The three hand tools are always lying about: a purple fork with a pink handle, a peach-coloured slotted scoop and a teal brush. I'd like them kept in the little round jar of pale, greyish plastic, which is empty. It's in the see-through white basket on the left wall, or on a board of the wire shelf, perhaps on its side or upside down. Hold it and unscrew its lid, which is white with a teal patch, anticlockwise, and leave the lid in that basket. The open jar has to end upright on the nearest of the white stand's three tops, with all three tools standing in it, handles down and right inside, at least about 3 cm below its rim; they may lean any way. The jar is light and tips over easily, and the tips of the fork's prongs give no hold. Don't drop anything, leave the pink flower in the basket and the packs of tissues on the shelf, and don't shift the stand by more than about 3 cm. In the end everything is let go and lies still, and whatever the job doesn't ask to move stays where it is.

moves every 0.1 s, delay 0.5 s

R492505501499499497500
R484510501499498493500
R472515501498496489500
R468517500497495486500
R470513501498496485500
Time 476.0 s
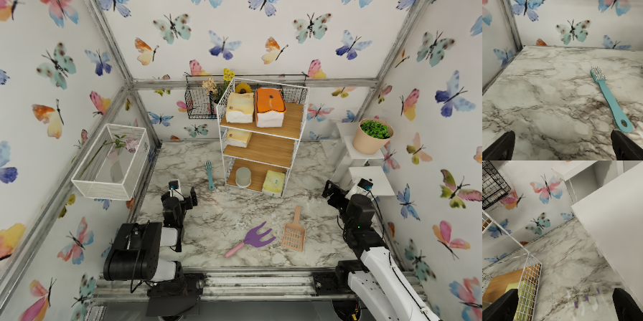C551 R599673358514529595587542474090 L436697373492528596600499509090

R471508501500496486500
R470505502500495487500
R467503501500494487500
R478499502501496490500
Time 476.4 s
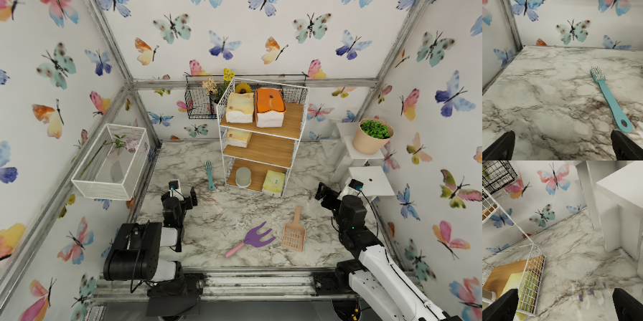C551 R590677359509532594591537479090 L436697373492528596600499509090

R475493503503496492500
R470488505504495493500
R459487505504492493500
R469487505504494494500
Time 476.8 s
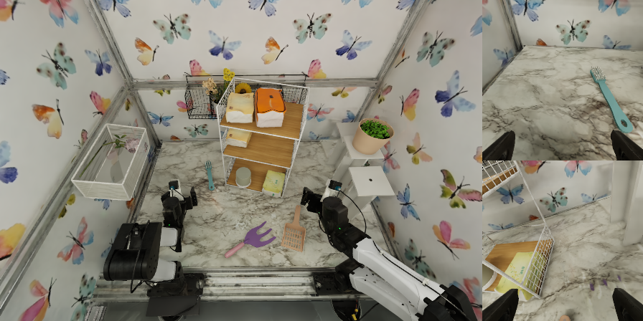C551 R577682359502536593597523488090 L436697373492528596600499509090

R470489505504495495500
R467490505503495495500
R458492505503492494500
R467491504503494496500
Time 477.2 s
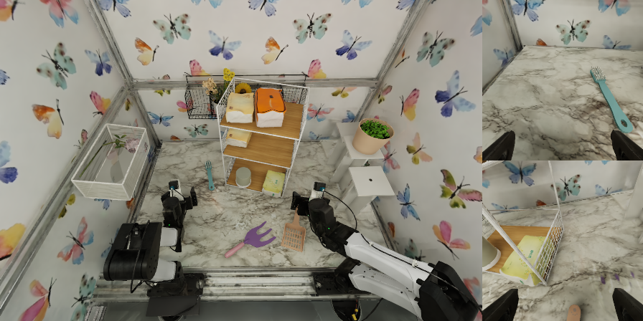C551 R567686358498540592599513497090 L436697373492528596600499509090

R468492505504495496500
R465492505504496496500
R457494506504495496500
R467493505504496497500
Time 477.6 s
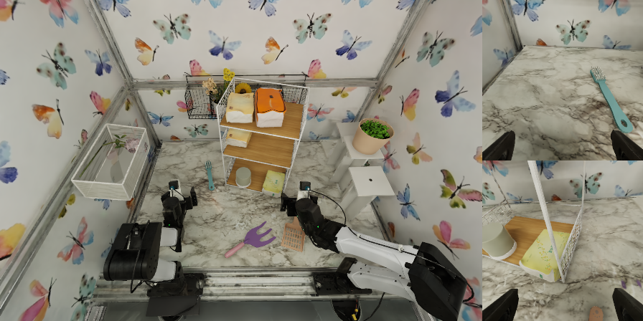C551 R555687359491541591600507507090 L436697373492528596600499509090

R468494507504498498500
R466496508504498498500
R457499510505497497500
R466498508504498498500
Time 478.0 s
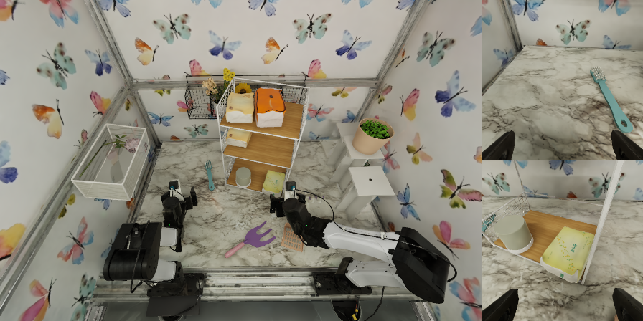C551 R543688359486542590599502515090 L436697373492528596600499509090

R469499511505500499500
R468500515506502500500
R461504518507502500500
R470503513506502500500
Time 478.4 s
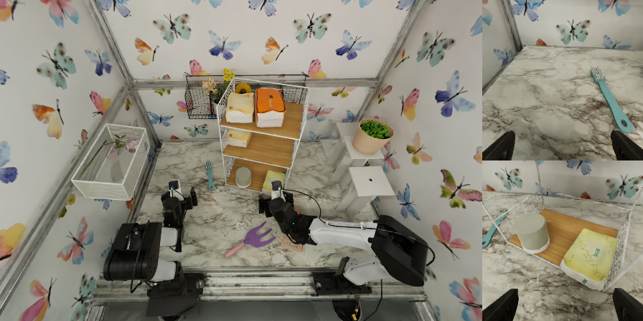C551 R531689361482542589598499521090 L436697373492528596600499509090

R475503518507504501500
R478503523508507502500
R477507527508507503500
R481508524507507502500
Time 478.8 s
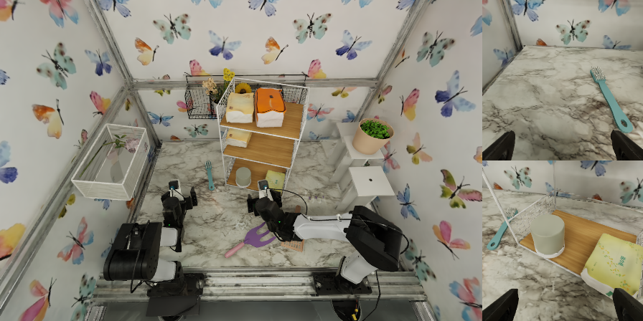C551 R520692365481541589597496523090 L436697373492528596600499509090

R489505521507507502500
R494501520506507503500
R497501518506507502500
R500501516505507502500
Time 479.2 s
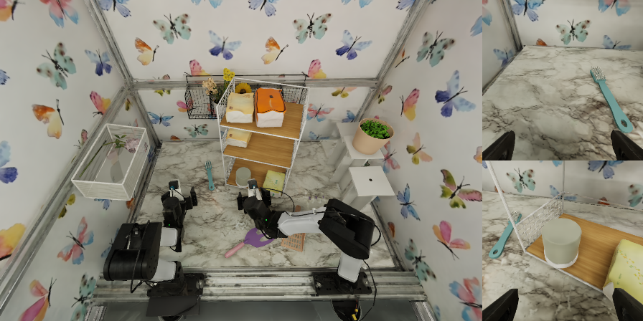C551 R511696370483537591598496520090 L436697373492528596600499509090

R501502515504506501500
R501502513504506501500
R501502513504506501500
R502502511503505500500
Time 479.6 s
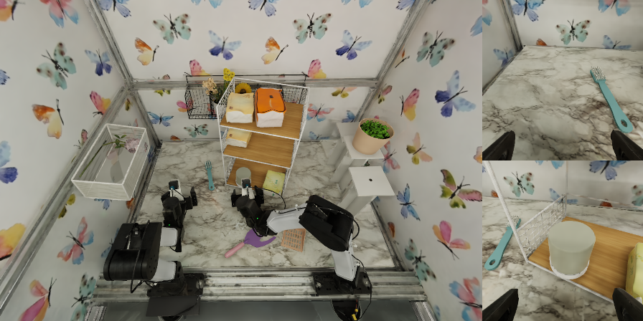C551 R507700375485533593599496517090 L436697373492528596600499509090

R503502510503505500500
R503502509503504500500
R503501508502504500500
R503501506502503499500
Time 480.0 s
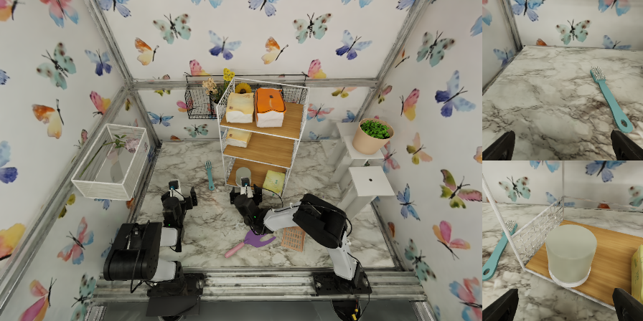C551 R506701379488530595599498513090 L436697373492528596600499509090

R503500505502503499500
R503500505501503499500
R503501505501503499500
R503501504
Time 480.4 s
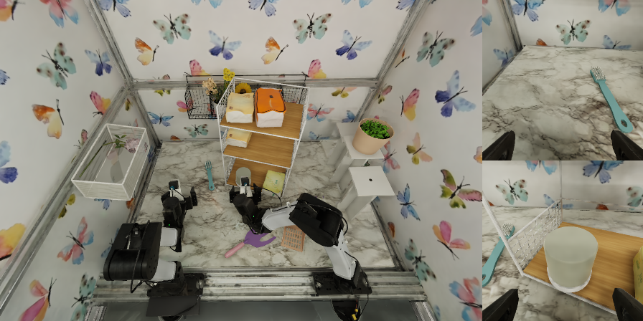C551 R505702380490529595599499511090 L436697373492528596600499509090

R502502502
hold
hold
hold
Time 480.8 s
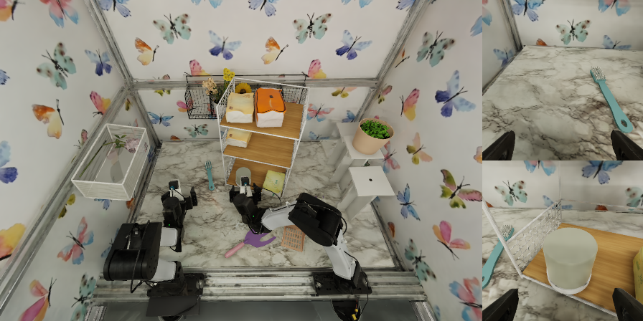C551 R505702381491528596600499510090 L436697373492528596600499509090

hold
hold
hold
R500501505
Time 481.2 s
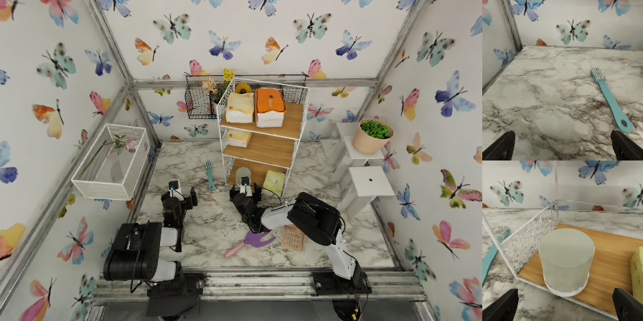C551 R506702382493527596600498508090 L436697373492528596600499509090

R499502511500501500500
R499505523
R499508531500502499500
R499507523
R497508520
R495507517498497499500
R494507515498497500500
R495508513498497499500
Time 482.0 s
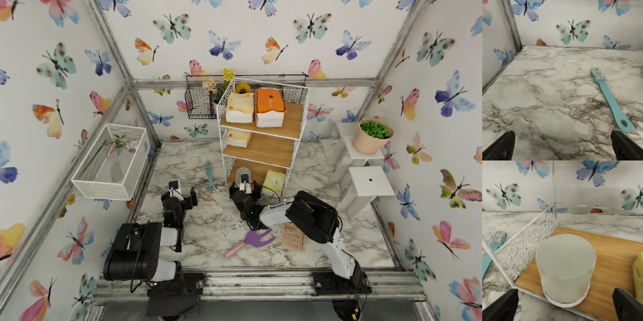C551 R506702385495526596600499506090 L436697373492528596600499509090

R497509512498497499500
R496508507498497499500
R497507504498497499500
R497505502498497499500
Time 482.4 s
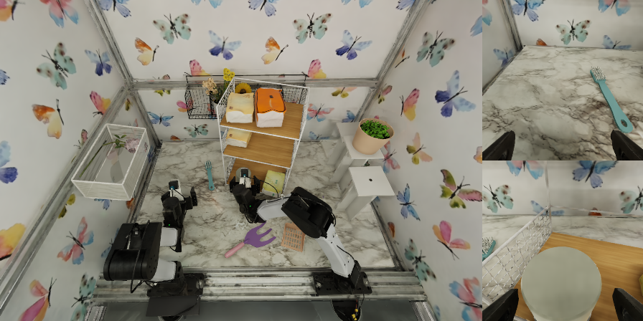C551 R506704395498525597600499502090 L436697373492528596600499509090

R496505501498497499494
R497504501498498499494
R497505500498498499489
R498506499498498499489
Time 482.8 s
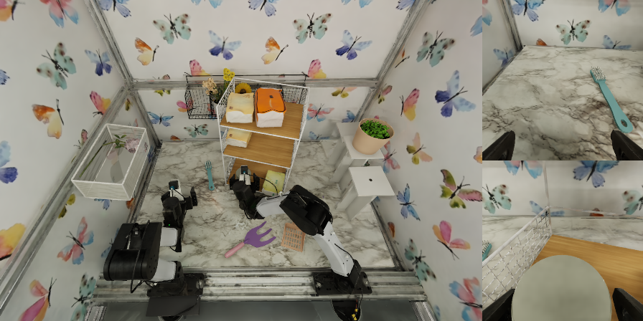C551 R507705398498526597600499502090 L436697373492528596600499509090

R498506499498498499489
R499505499498498499489
R499505499498498499494
R499505499498498499494
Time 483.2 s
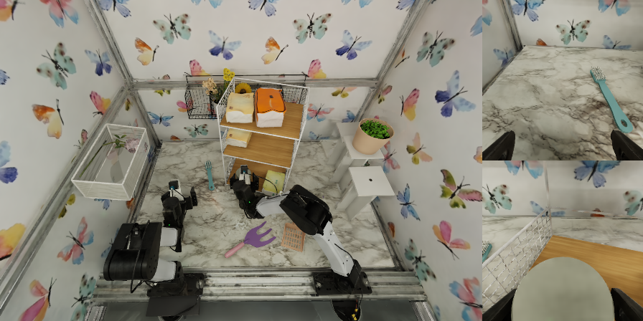C551 R506705399498526597600499503082 L436697373492528596600499509090

R500505499498499499494
R500505499499499499504
R500504498
R500504497
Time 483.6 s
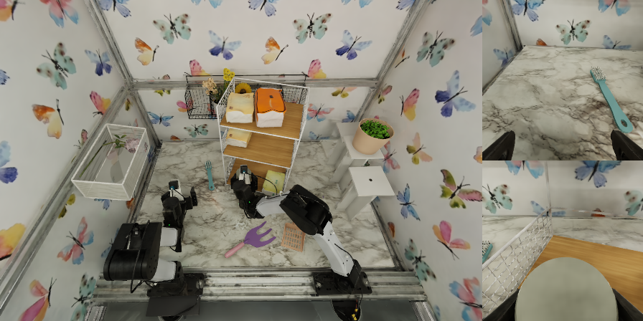C551 R506705399497526597600499503075 L436697373492528596600499509090

R500500494
R500496491
R501494489
R503492488
R503493489
R501493491
R500493492
R500493492
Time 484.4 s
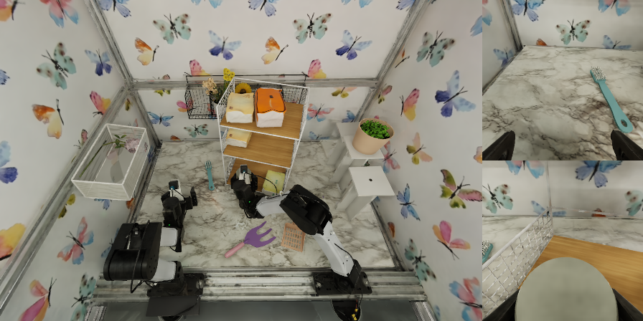C551 R506705399497526597600499504075 L436697373492528596600499509090

R500493492
R500493492
R500493494
R500494496
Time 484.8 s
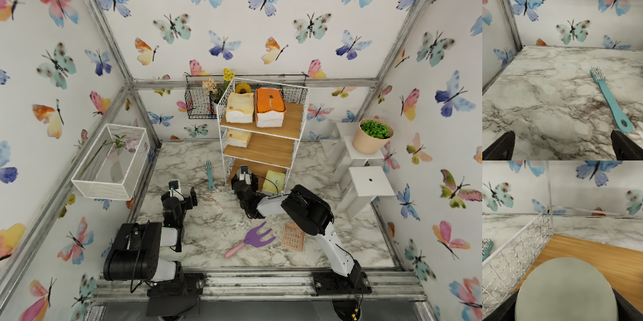C551 R506705398496527596600498505075 L436697373492528596600499509090

R501494499
R501494501
R501494502
R501494502
R501494502
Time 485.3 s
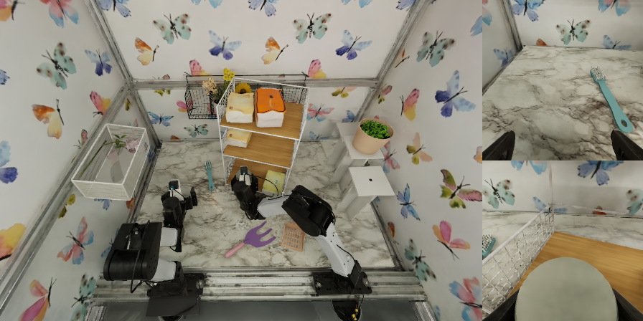C551 R506705396496528596600497506075 L436697373492528596600499509090

R501494502
R501494502
R500495502
R500495502
R500495502
R499495502
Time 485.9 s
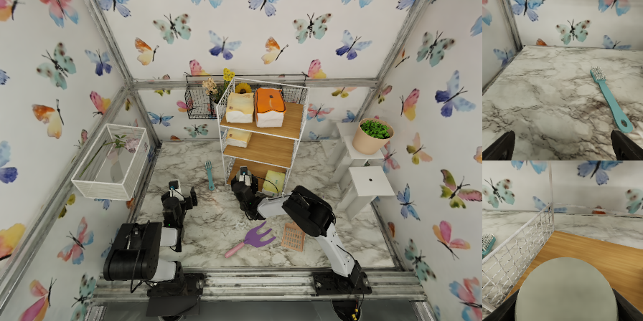C551 R506705396496528596600497505075 L436697373492528596600499509090

R499495501
R499495501
R499495502
R499495501
R499496501
R499497501
R500498501
hold
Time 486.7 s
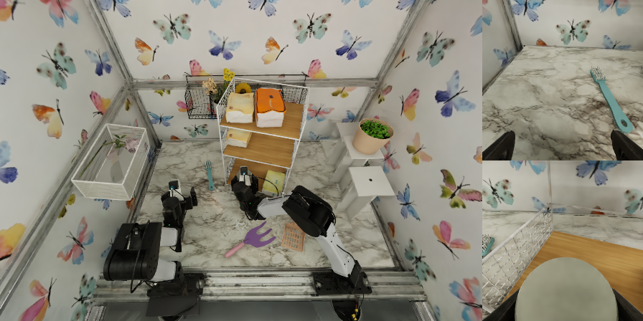C551 R506705396497528596600496505075 L436697373492528596600499509090

hold
hold
hold
hold
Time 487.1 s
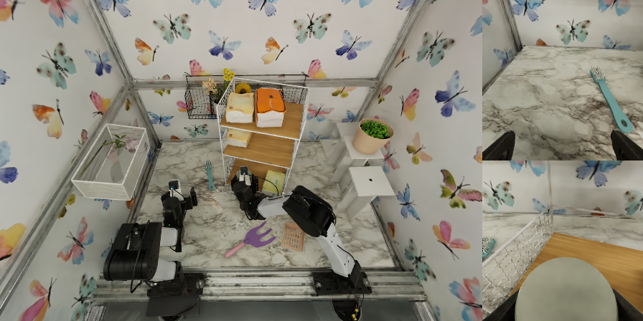C551 R506704396496528596600497505075 L436697373492528596600499509090

R500498492 L508498499501503499500
R500496483 L515496499502507498500
R502491470499498501500 L529493496504513495500
R500489460498496502500 L540489493506518493500
R499492467498497502500 L535488494506516494500
R500492474497493504500 L536482494508517493500
R504496478495488505500 L540479493509519492500
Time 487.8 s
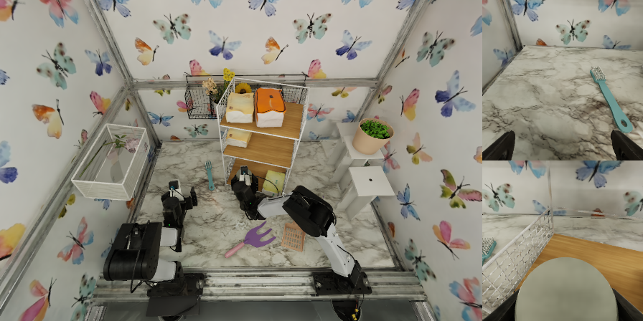C551 R507703396496527596600498504075 L436697373493528596600499508090

R505502482494488504500 L534482492507516493500
R503495482494484508500 L537480490508518492500
R503491481494482511500 L539478488508520492500
R505495484495484509500 L534481490507517493500
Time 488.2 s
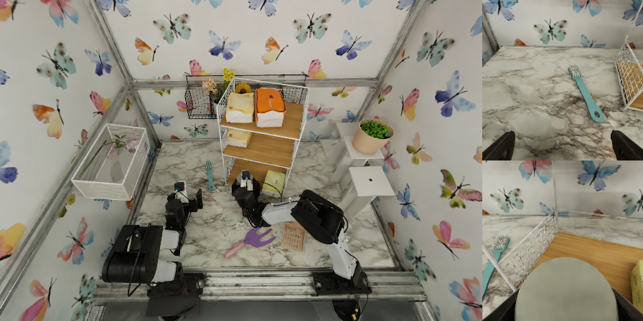C551 R506697386492526596600501508075 L445696371508527596600494494090

R508489483495483511500 L536478488507518492500
R509487479495481514500 L538476486508520492500
R509492480496484511500 L532479487507517493500
R508485480497484514500 L532478485507518493500
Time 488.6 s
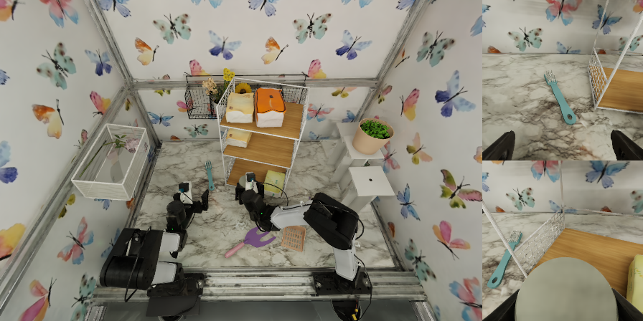C551 R508695380482529594598505517075 L454693370522522595597490480090

R507482479498483516500 L534477483507519492500
R509487479497484513500 L532478483507518493500
R509479480498485516500 L534475481507519493500
R505474478499484518500 L535473480508520492500
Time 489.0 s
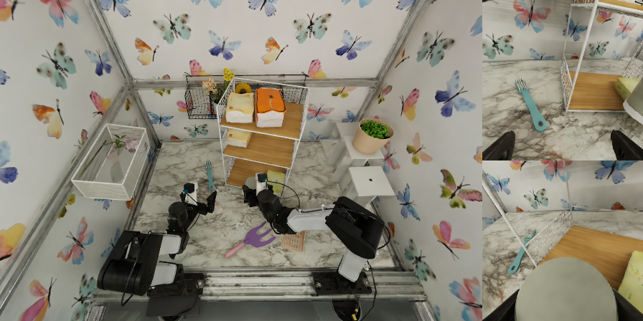C551 R516690373465530589593518531075 L465688366542514590590484460090

R503481480498486515500 L530475482507518493500
R501475478498485517500 L533471480508520493500
R500469477498483519500 L537468478508522492500
R500462474497482522500 L543461473509525491500
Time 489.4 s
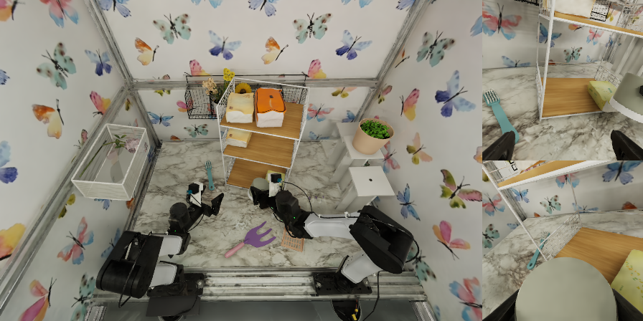C551 R522683368452525584586530540075 L474684363557508582581481445090

R498455473497481523500 L543456471510526490500
R492454473496480522500 L541455468510526490500
R491457473495480520500 L540455467510526490500
R490470478494483514500 L533460469509523491500
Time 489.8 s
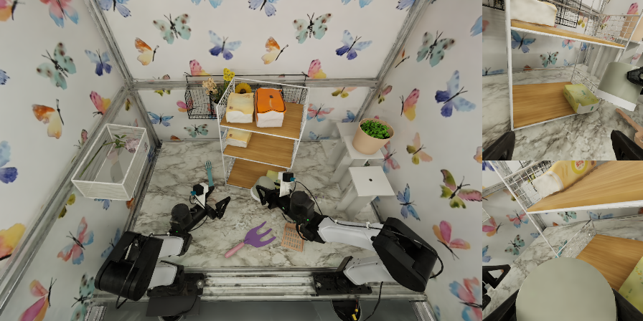C551 R525673363440515579575544549075 L484679357571501570569479431090

R490478484495486510500 L526465473507519493500
R490490492495490505500 L515477483505512495500
R491498497496493501500 L508484489503507497500
R493502499497495499500 L503488494503504497500
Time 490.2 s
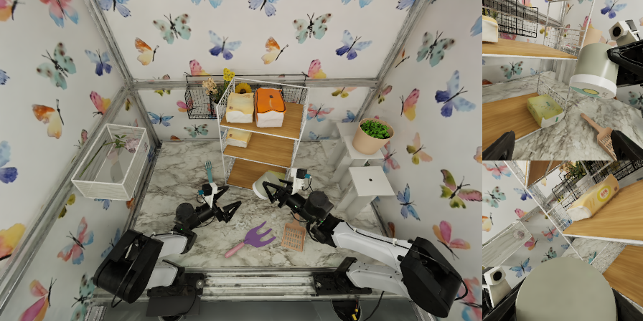C551 R527656356429496570555560559075 L497669349586491550547479414090

R494501500498496499500 L502490496502502498500
R494501501498496499500 L502490497503502498500
R494500501499497499500 L502491497502502498500
R495501501499497499500 L502492498502501498500
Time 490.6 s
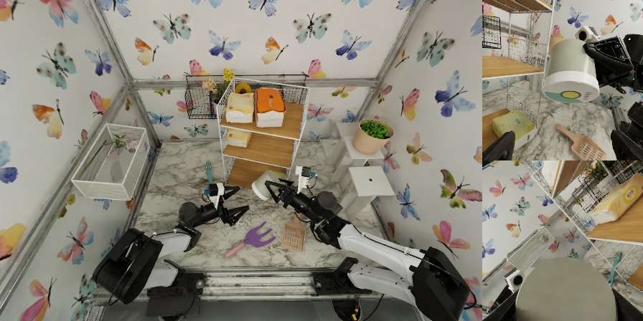C551 R526648351423489563541567562075 L504662342593483533530481406090

R496504501 L501494498
R498505501 L500496499
R499503501 L499497500
hold
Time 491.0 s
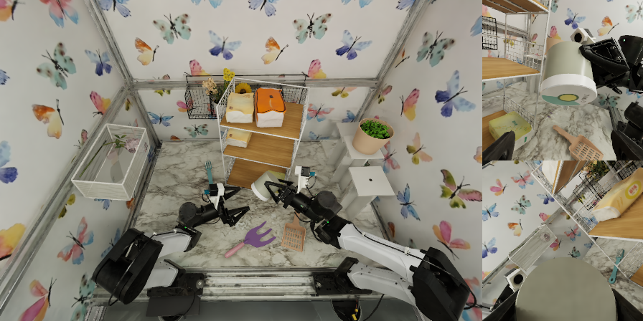C551 R525648351422489561539568562075 L505661341593482531528481406090

hold
hold
hold
hold
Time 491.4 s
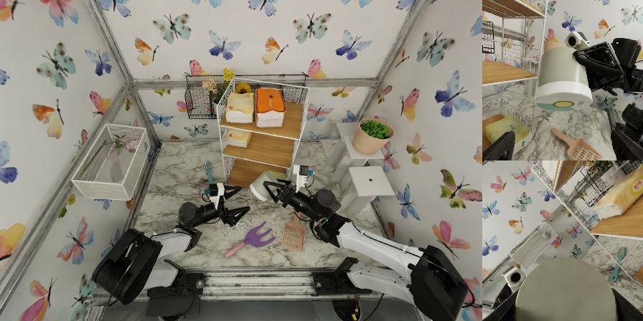C551 R524649351420491559538568562075 L505660340593481530527482405090

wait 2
L503500503
L507500504
L514499506499498499500
L520502508498498498500
L523503511498497499500
L520501513499496499500
L515499511500496500500
L512501510500497501500
